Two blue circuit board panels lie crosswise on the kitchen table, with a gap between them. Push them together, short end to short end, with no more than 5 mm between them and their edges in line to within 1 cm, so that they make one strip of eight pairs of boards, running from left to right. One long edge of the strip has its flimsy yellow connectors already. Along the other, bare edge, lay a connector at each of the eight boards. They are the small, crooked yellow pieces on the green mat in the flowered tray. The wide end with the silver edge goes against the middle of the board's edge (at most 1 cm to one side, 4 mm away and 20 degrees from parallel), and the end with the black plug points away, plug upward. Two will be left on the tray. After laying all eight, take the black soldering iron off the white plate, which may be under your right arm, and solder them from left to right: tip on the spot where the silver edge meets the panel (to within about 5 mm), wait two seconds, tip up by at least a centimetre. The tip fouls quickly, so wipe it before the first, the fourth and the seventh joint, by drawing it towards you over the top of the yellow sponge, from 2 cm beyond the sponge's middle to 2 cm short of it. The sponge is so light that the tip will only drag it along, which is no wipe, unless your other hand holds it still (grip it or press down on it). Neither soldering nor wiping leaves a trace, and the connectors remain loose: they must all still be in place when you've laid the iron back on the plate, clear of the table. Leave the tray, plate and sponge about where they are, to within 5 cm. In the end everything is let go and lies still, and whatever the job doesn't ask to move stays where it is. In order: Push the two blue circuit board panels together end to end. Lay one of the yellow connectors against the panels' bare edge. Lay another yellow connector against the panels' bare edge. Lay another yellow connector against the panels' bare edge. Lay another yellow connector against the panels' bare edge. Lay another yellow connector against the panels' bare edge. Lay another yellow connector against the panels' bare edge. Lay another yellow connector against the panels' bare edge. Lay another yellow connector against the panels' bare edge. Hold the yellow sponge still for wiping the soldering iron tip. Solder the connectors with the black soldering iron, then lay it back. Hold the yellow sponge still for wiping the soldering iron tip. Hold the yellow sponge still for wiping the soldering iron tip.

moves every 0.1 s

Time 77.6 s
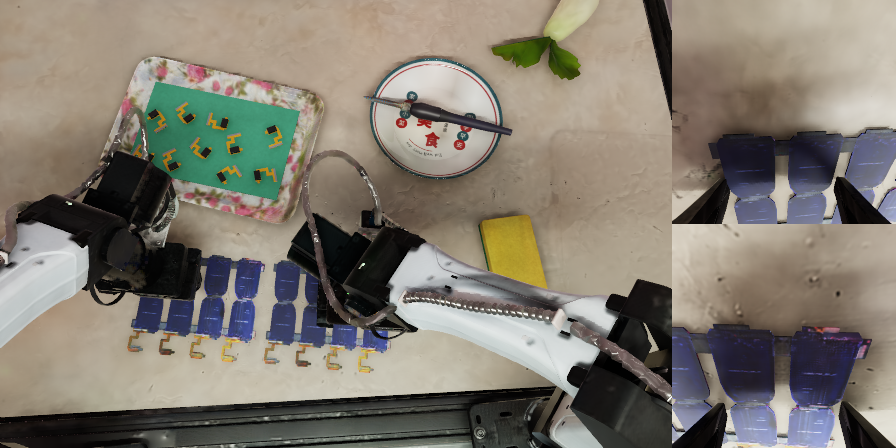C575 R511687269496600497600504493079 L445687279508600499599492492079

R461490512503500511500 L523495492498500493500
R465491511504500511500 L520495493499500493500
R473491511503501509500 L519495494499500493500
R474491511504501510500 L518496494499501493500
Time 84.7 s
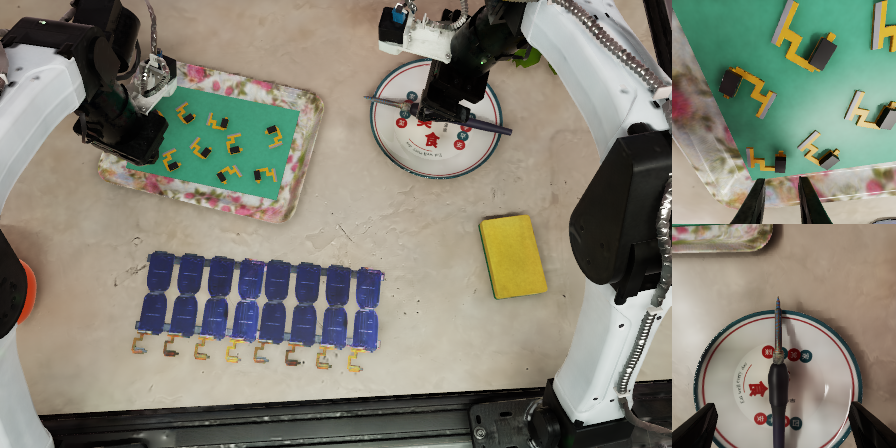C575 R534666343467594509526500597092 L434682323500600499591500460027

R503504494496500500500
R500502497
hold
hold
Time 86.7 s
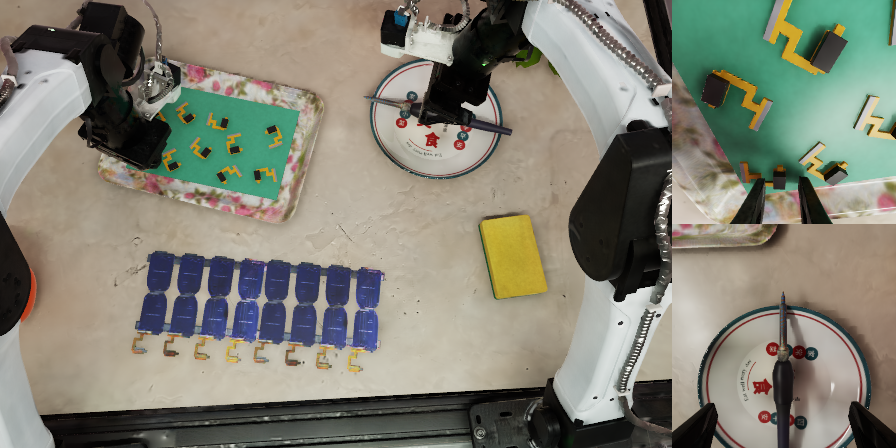C575 R534667342467594506526503597092 L434686323500600498591499458027

L499501502
L499501502
hold
hold
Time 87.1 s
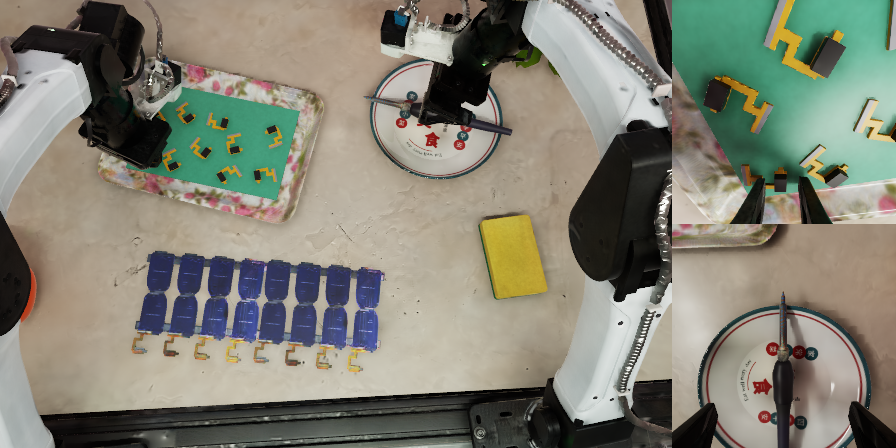C575 R534667342467594506526503597092 L434686324500600499590500457027

hold
hold
L499501500500500500473
L499500500500500500473
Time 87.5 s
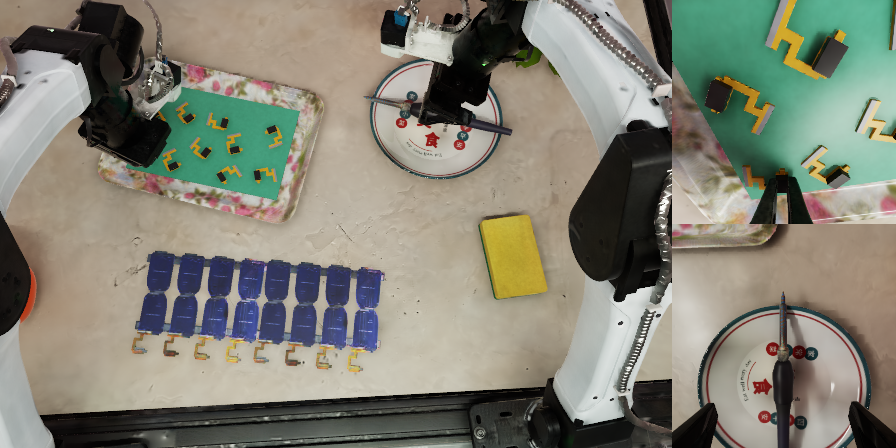C575 R534667342467594506526503597092 L433686324500600499590500457008

L500500500500500500491
L500500500500500500494
L500500500500500500494
L500500500500500500494
L500493500
L500487500
L500479499500495500494
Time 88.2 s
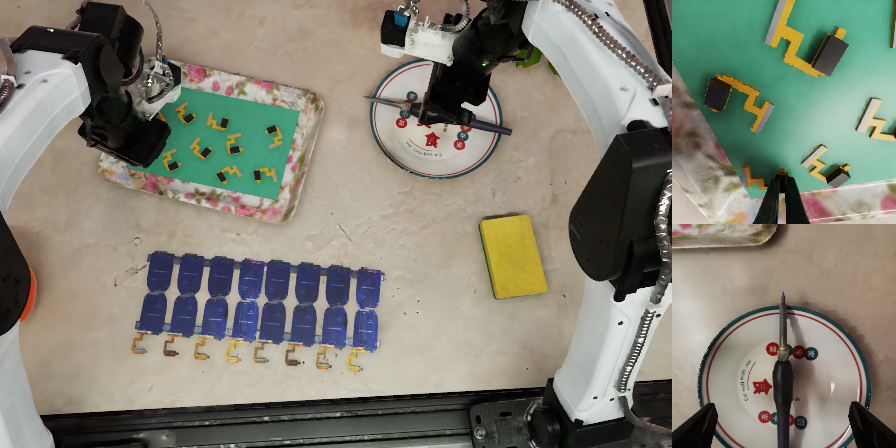C575 R534667342467594506526503597092 L433686323500600498590499457007

L501471498500490500494
L502470496501482500494
L503471493501476500494
L505473489502472500494
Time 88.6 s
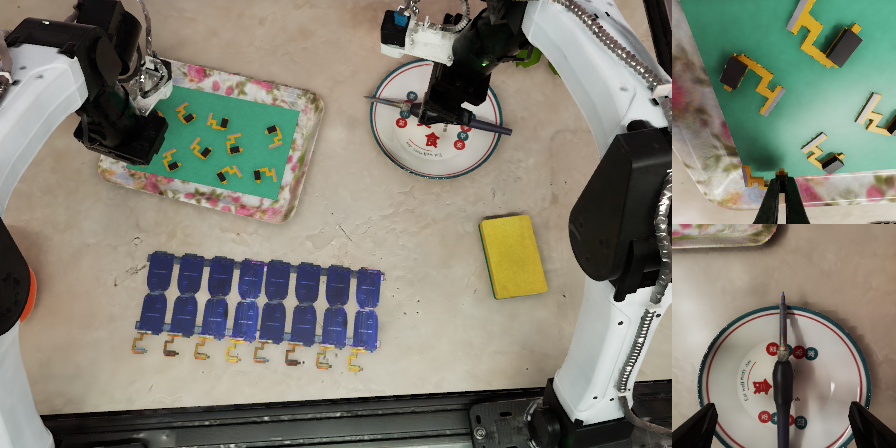C575 R534667342467594506526503597092 L433683322499600495595499467007

L507472487503470500494
L509474484504470500494
L509477485504469500494
L511481486504469500494
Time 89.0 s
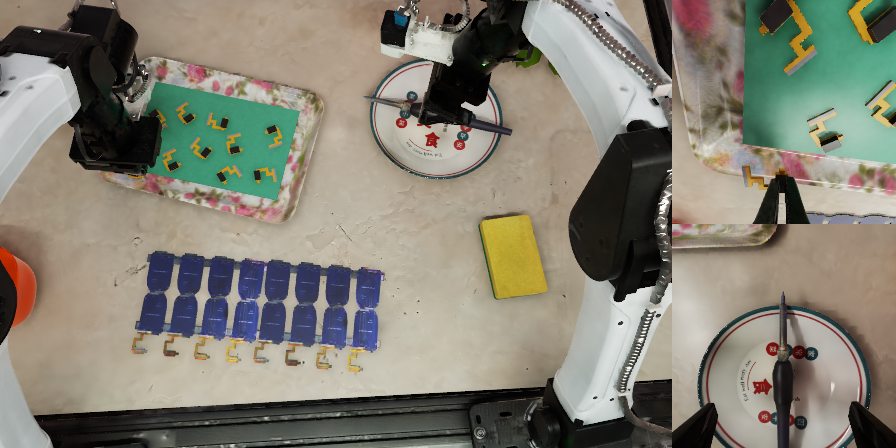C575 R534667342467594506526503597092 L433680316499600494600501499007

L512482489505469500494
L512483489505469500494
L511482489506469500494
L511482489506469499494
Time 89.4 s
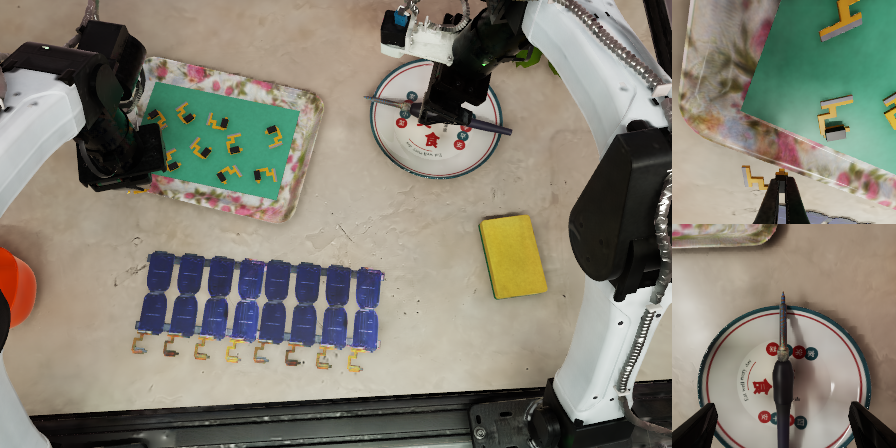C575 R534667342467594506526503597092 L435680312499600493597503523007

L511483489506469499494
L512483490506469499494
L512484490505469499494
L512484489505469499494
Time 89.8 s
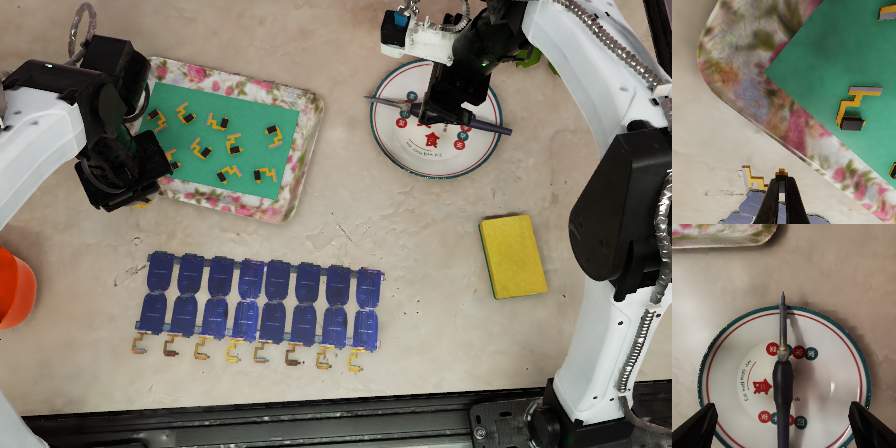C575 R534667342467594506526503597092 L437680307499600493587504550007

L512485488505469499494
L512485488505469500494
L512485488505469500494
L511486488505469499494
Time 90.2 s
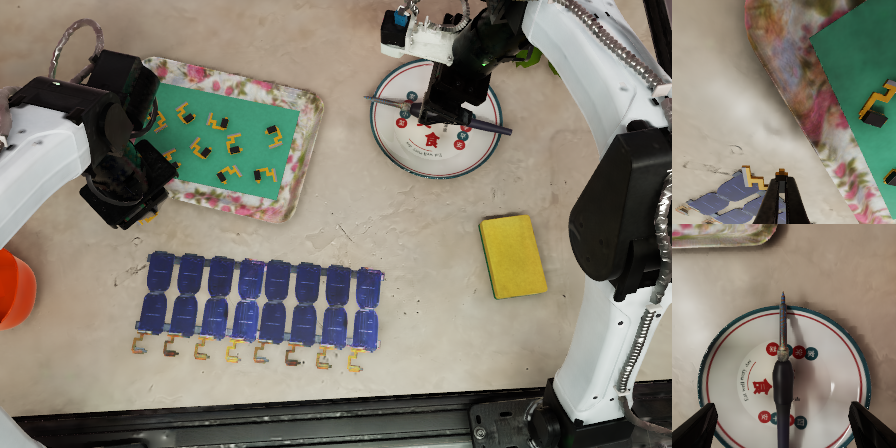C575 R534667342467594506526503597092 L439679302499600494567505574007

L510487487504468499494
L509490488504468499494
L510492489504469499494
L510496491504469500494
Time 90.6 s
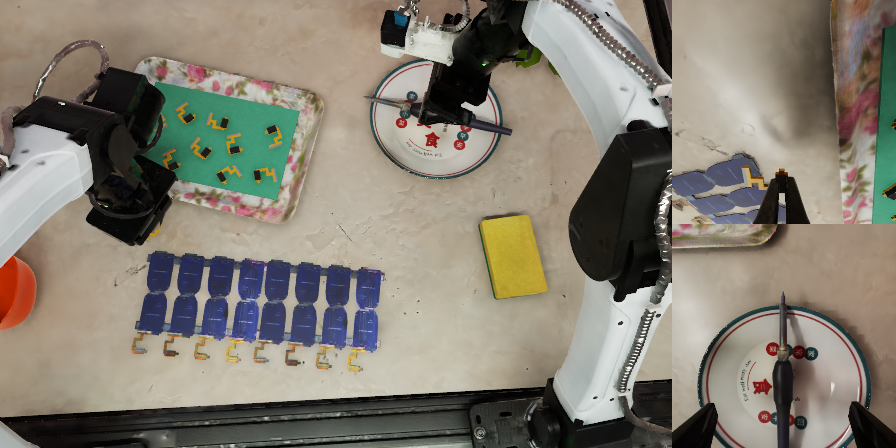C575 R534667342467594506526503597092 L441680297499600494543506590007

L509499493504469500494
L508501498505470499494
L506501500505472499494
L505498503505477499494
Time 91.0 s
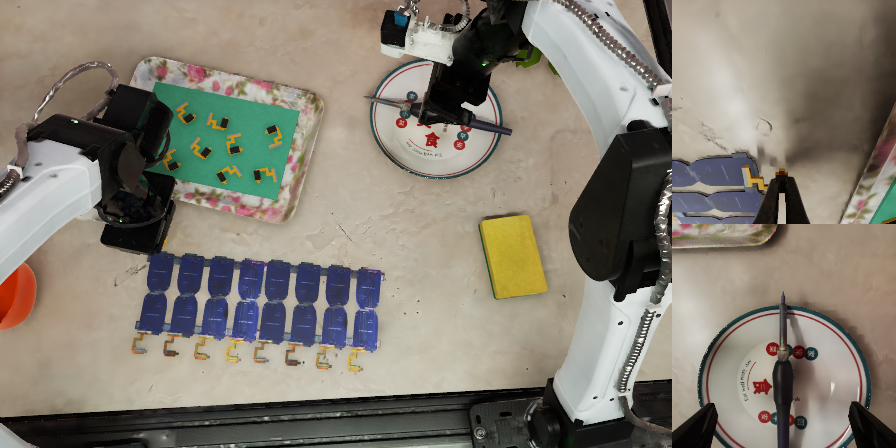C575 R534667342467594506526503597092 L441684295500600494517506598007

L506496503505484499494
L506497502504491499494
L505498500503495499494
L505497499502497499494
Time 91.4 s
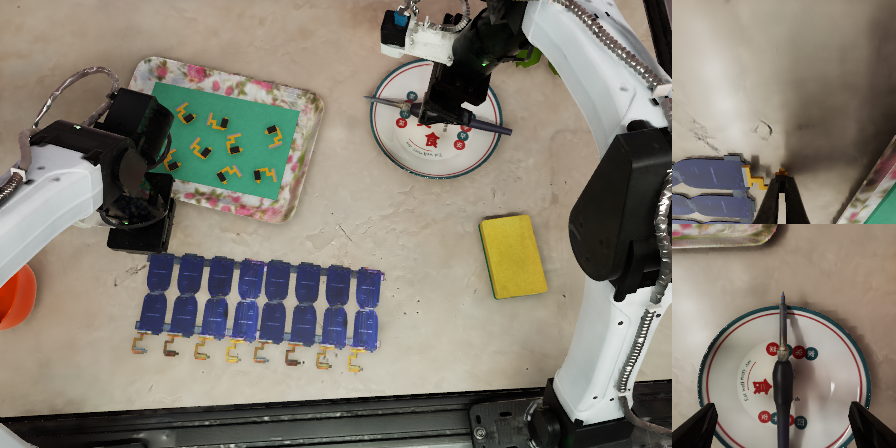C575 R534667342467594506526503597092 L442686296500600496508504600007

L505498499
L504498498
L504498497
L504496497
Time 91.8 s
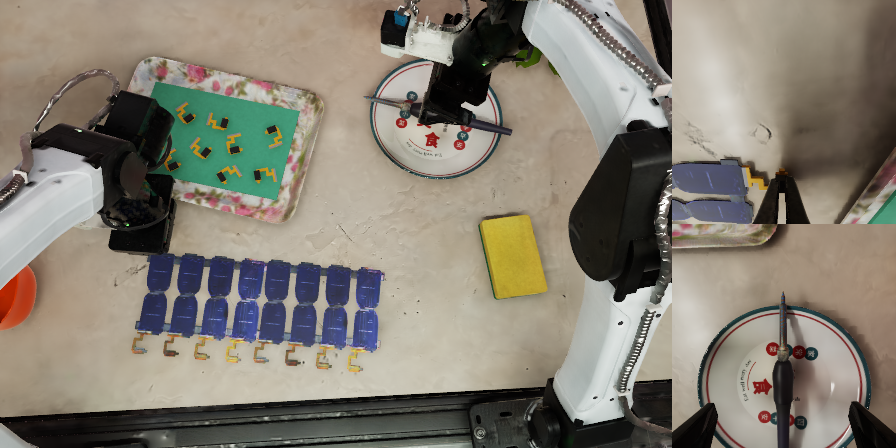C575 R534667342467594506526503597092 L442687296500600497506503600007

L504495497
L504495497
L504495497
L504495497
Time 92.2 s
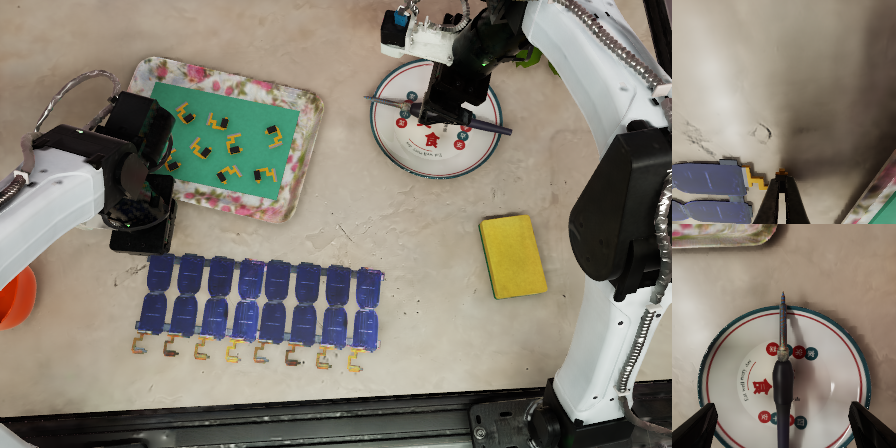C575 R534667342467594506526503597092 L442687296500600497506503600007

L504495498
L503495498
L501495498
L499497499
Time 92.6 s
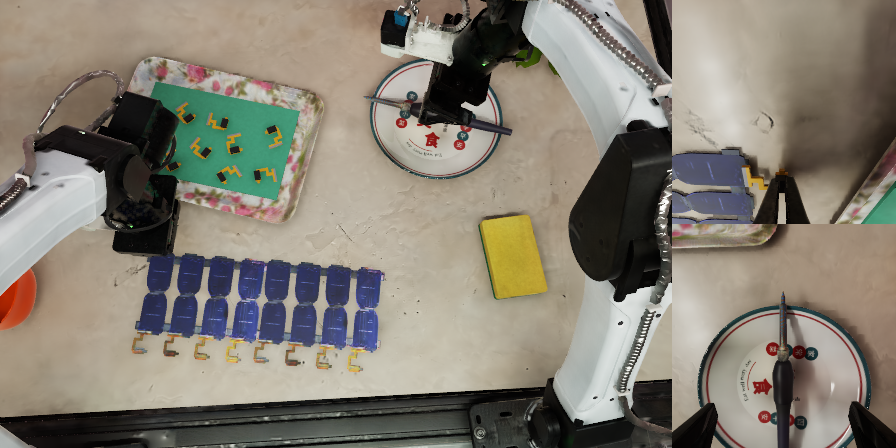C575 R534667342467594506526503597092 L443686296501600498506502600007

L498499499
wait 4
L500500502
L501500503
L501503503
L501505503
L501505503
L501505503
L501505503
L501505504
L501505504
L500505503
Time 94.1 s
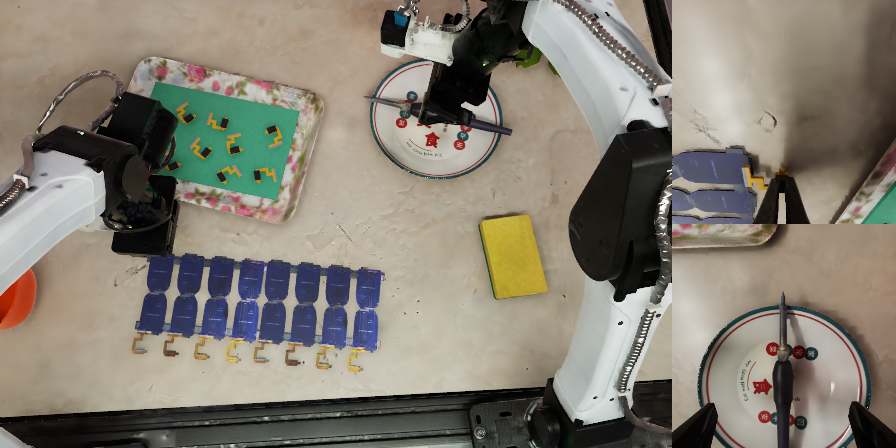C575 R534667342467594506526503597092 L443685296501600498506502600007

L500505503
L500505502
L500504501
L500502501
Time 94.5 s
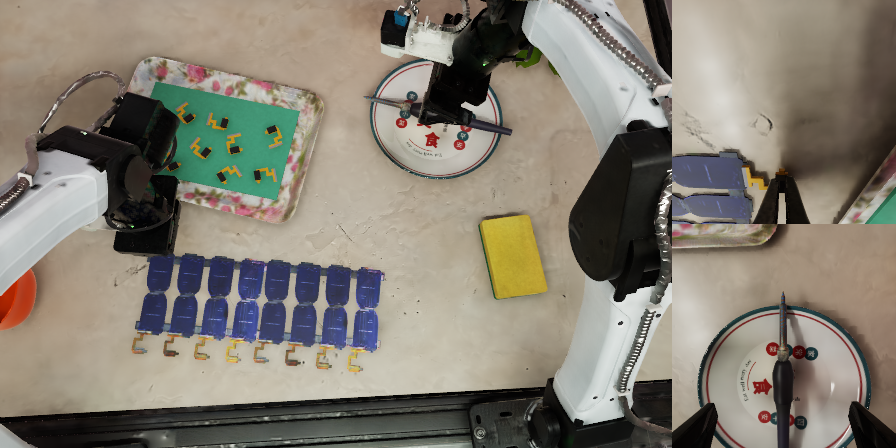C575 R534667342467594506526503597092 L443687296501600498506502600007

hold
hold
hold
L500501502
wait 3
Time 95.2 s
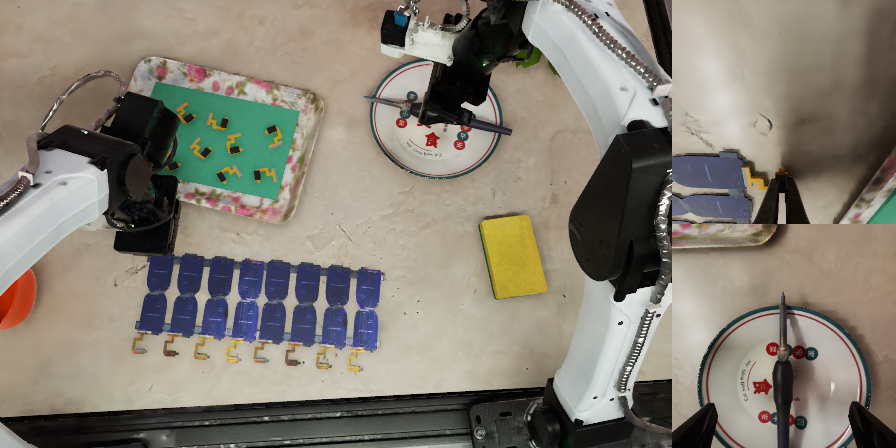C575 R534667342467594506526503597092 L443687296501600497506503600007

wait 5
L500499501
L500498501
L500499502
L501499502
L501499502
L501499502
hold
L500499502
hold
hold
hold
hold
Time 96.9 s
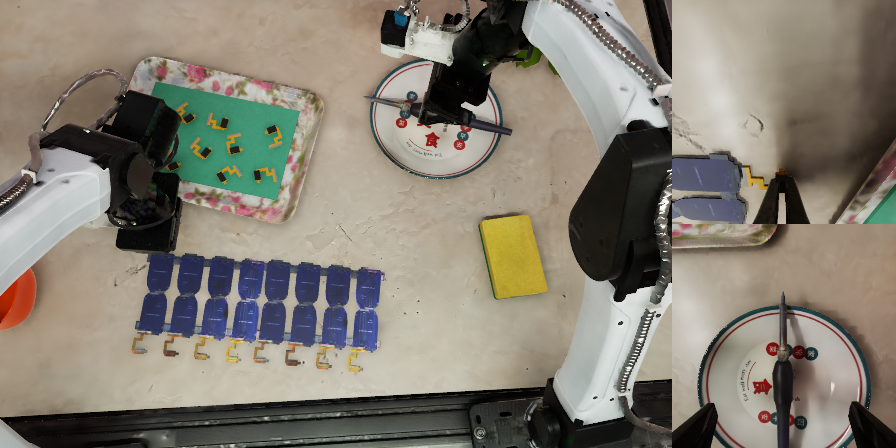C575 R534667342467594506526503597092 L444687297501600498506502600007

L499497497
L499497496
L499497496
L499497496
L499497496
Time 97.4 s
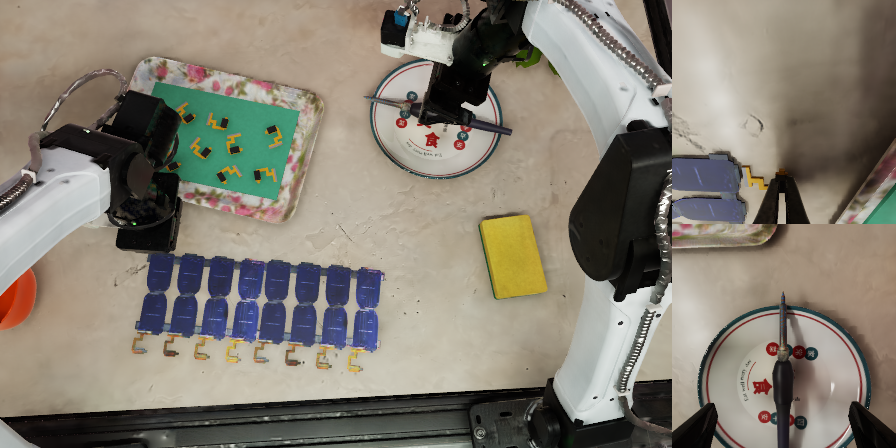C575 R534667342467594506526503597092 L444687297501600498506502600007

L499497497
L499497498
L500498500
L500498500
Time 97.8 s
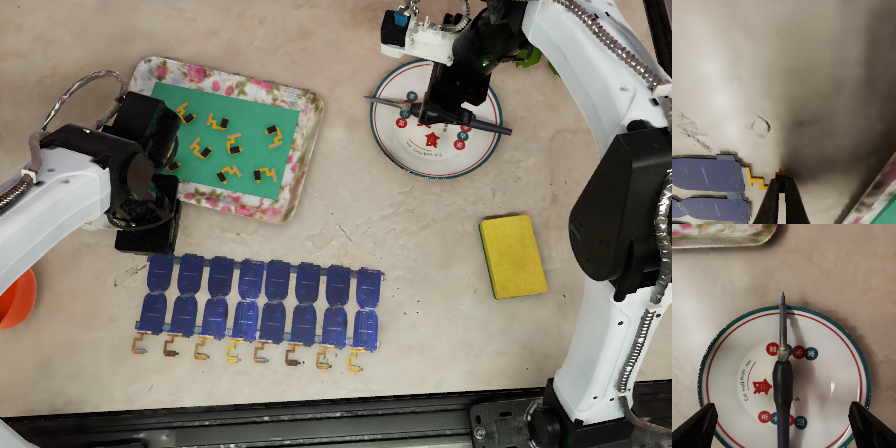C575 R534667342467594506526503597092 L443687296501600497506503600007

L500498501
L500498501
L500498501
L501498501
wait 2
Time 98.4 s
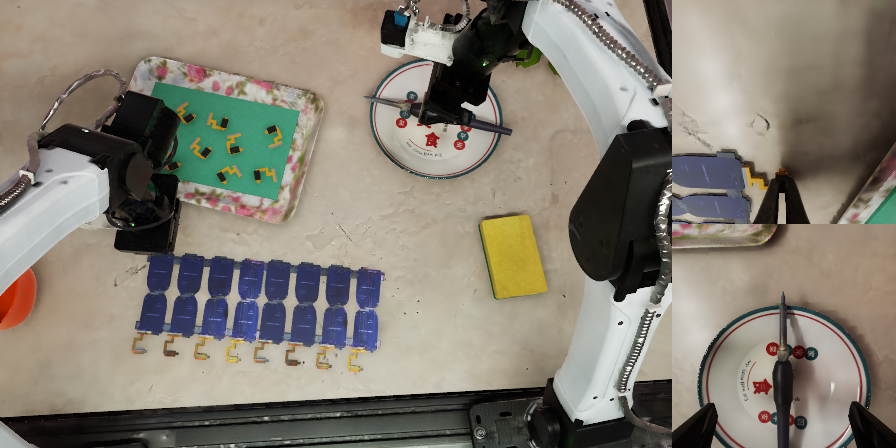C575 R534667342467594506526503597092 L443687296501600497506503600007

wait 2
L500500500500500500515
L500500500500500500515
L500500500500500500512
hold
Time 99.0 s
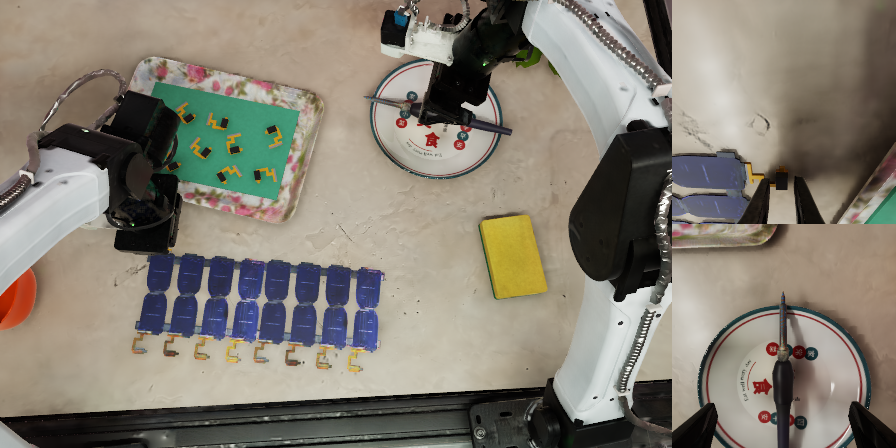C575 R534667342467594506526503597092 L443687296501600497506503600021

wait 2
L500493500
L500486501
L500475501
L500467500
L502473504500509501506
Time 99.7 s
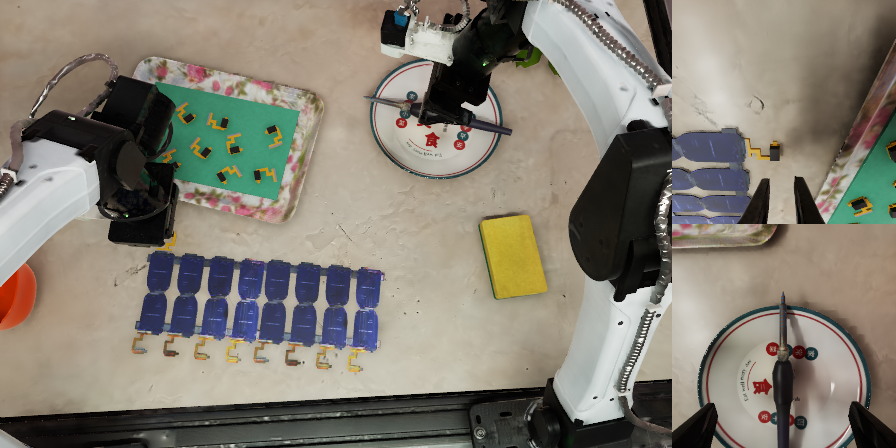C575 R534667342467594506526503597092 L444679298502600500506500600022

L504482509499517501505
L506493513499524502500
L507502516498528502500
L508510516497530503500
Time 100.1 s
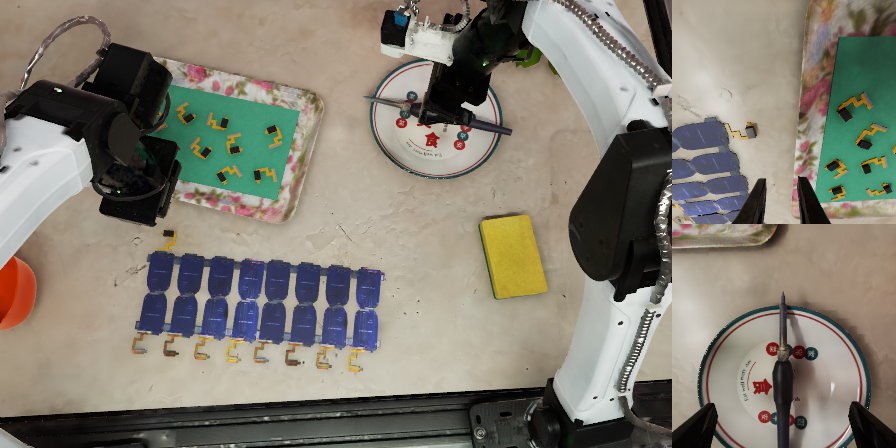C575 R534667342467594506526503597092 L446672305502600504526495597026

L509514517497531503500
L509512518498532503500
L510511519498532503500
L510511520499532503500
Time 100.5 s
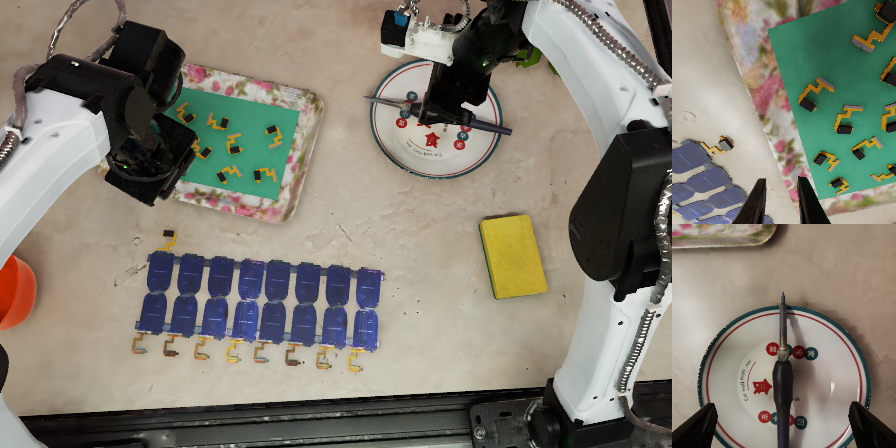C575 R534667342467594506526503597092 L449672312502600505552495585026

L510512520499532503500
L510513519498532503500
L510513520498532503500
L511514520499532504500
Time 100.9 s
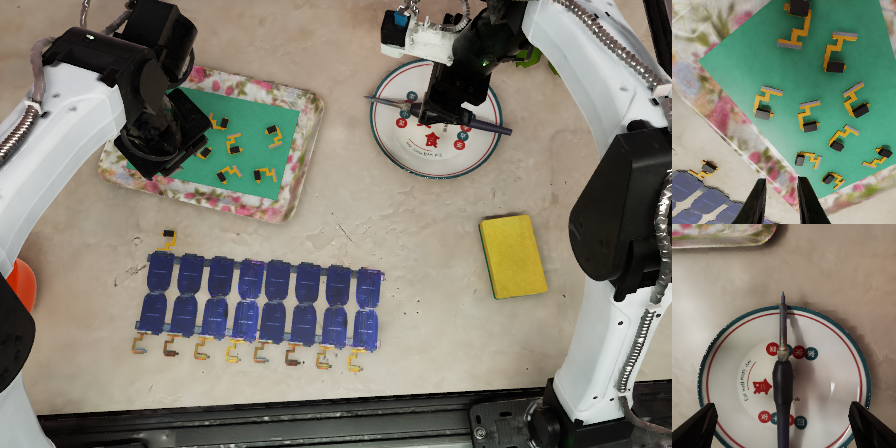C575 R534667342467594506526503597092 L451672319502600507572494569026

L510514519499532504500
L511514519499532504500
L510514521499532504500
L510515521499532504500
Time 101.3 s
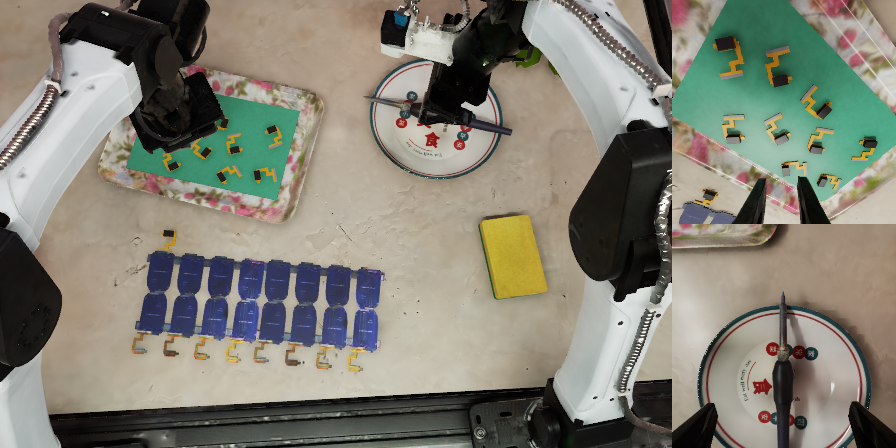C575 R534667342467594506526503597092 L454672327502600510590494542026

L510516520499532504500
L511517520499532505500
L511517520499532505500
L511522519499532505500
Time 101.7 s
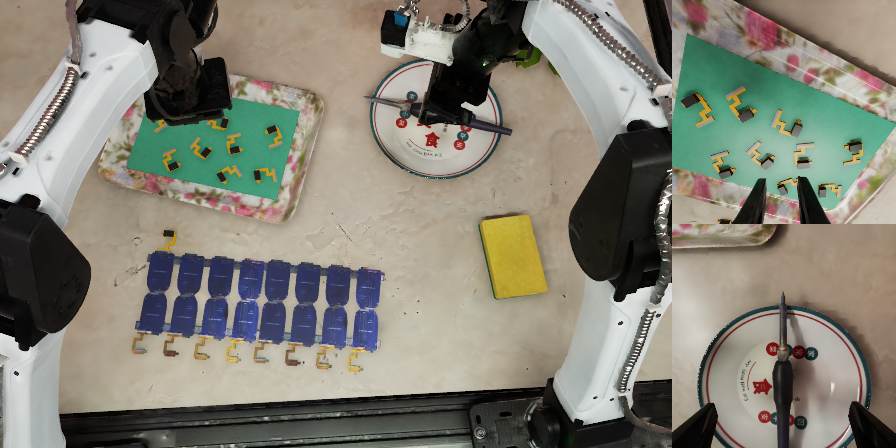C575 R534667342467594506526503597092 L457672334502599512598496518026

L510526516498532505500
L506526508497524504500
L504528504497518503500
L503528500497513503500
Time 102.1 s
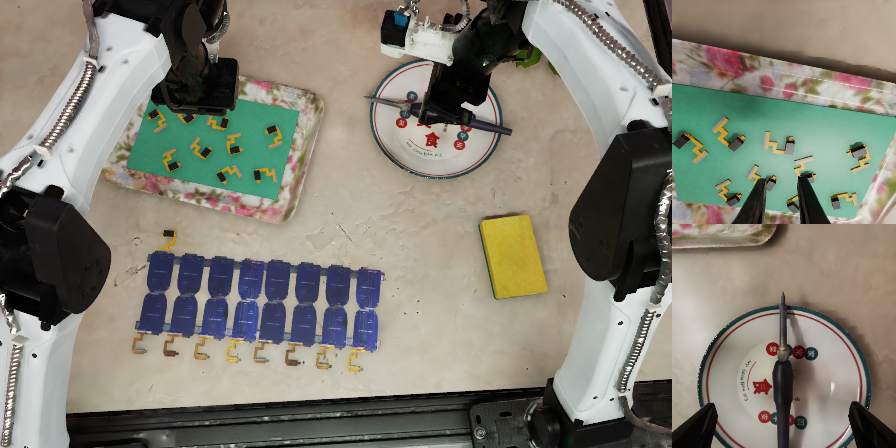C575 R534667342467594506526503597092 L458675339502599512600499493026

L503529501498510502500
L504531501498508502500
L504532501498506501500
L504530502499504500500
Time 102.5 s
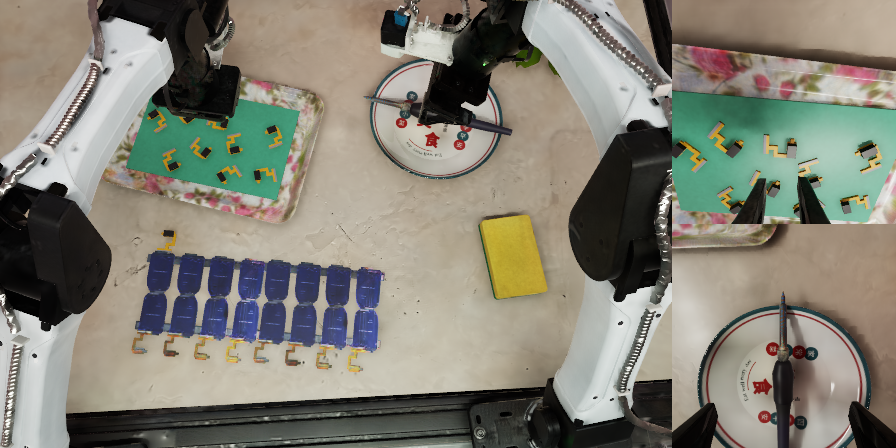C575 R534667342467594506526503597092 L458678338501599511599501486026

L504529502499503500500
L504527502
L505523504
L505522503
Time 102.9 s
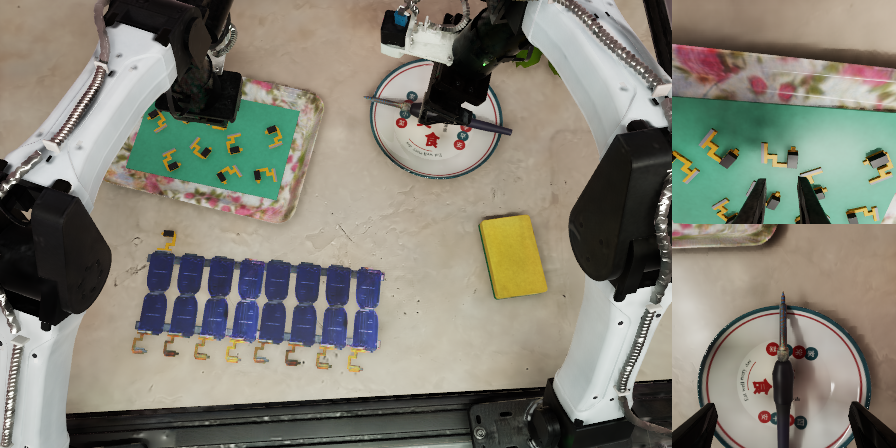C575 R534667342467594506526503597092 L458681338501599511599501486026

L504522502
L504521501
L504519501
L504519501
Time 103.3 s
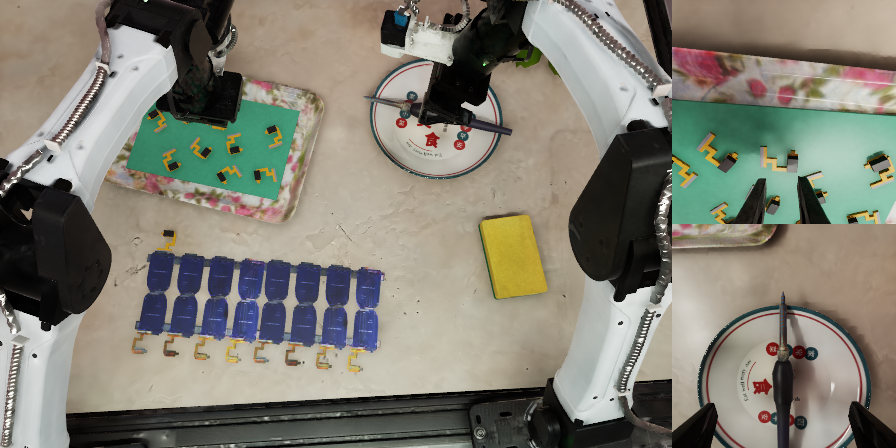C575 R534667342467594506526503597092 L458681339501599512599501485026

L504519500
L503518500
L502515499
L501508500
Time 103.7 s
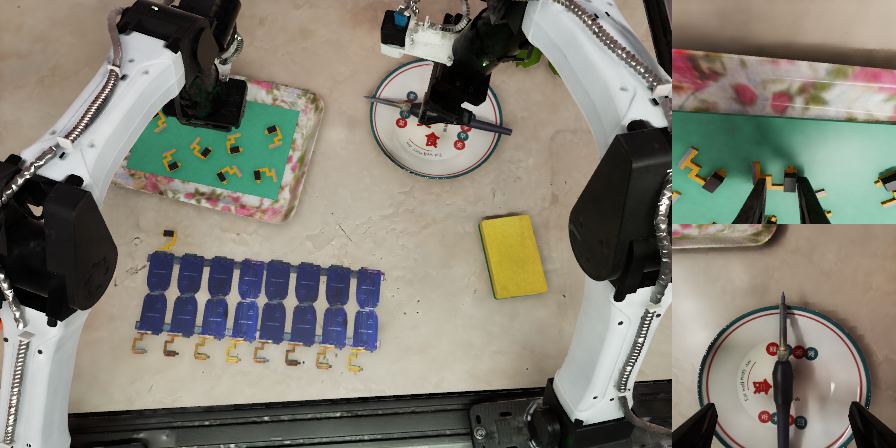C575 R534667342467594506526503597092 L459686338501599510599501484026

hold
hold
hold
hold
L501499500500500500475
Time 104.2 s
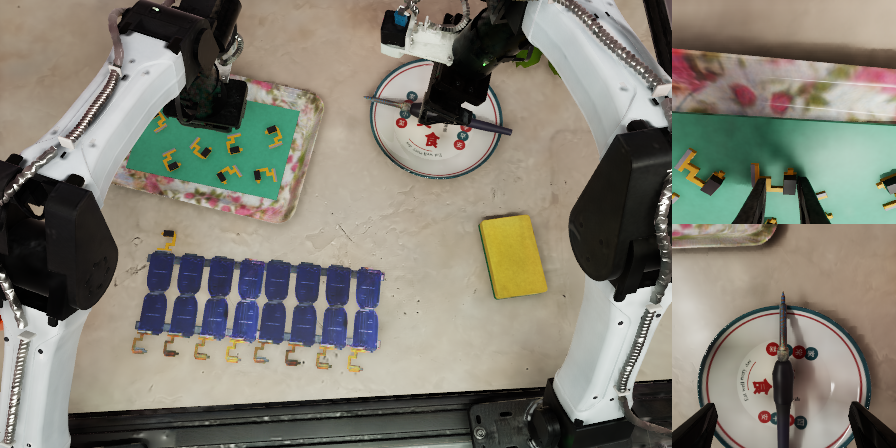C575 R534667342467594506526503597092 L459686339501599510599501484022

L500499500500500500475
L500500500499500500482
L497501498499499501494
L498501498499499500494
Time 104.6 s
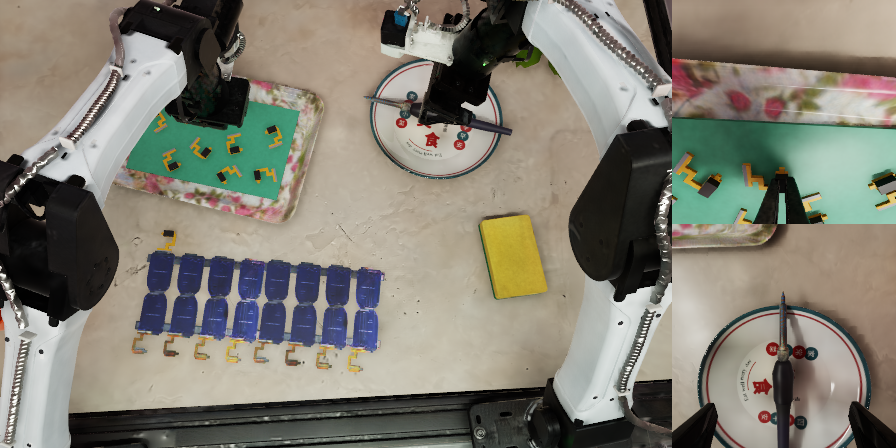C575 R534667342467594506526503597092 L460686339502599511599500484007

L499500498499500500494
L498494498
L499487498
L499478495498495500494
L500469496499489500494
L499472489499482499494
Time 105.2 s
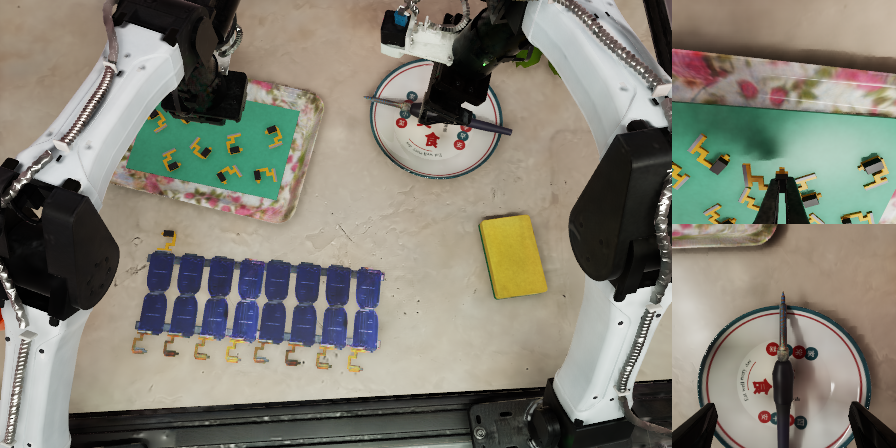C575 R534667342467594506526503597092 L460681338501600510599500488007

L497479481498476499494
L494485473498472500494
L497477474501470500494
L500470480506469499494
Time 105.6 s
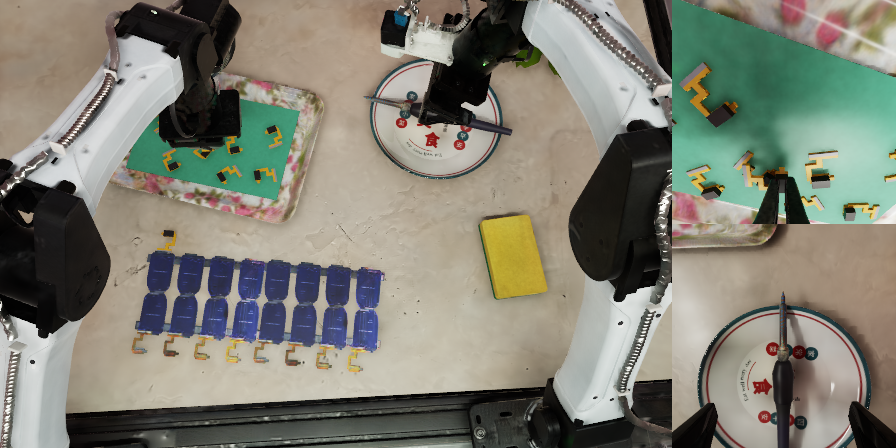C575 R534667342467594506526503597092 L457683328497600500599503512007

L502470485508469499494
L500475484508468499494
L499479484508468499494
L498481483507468500494
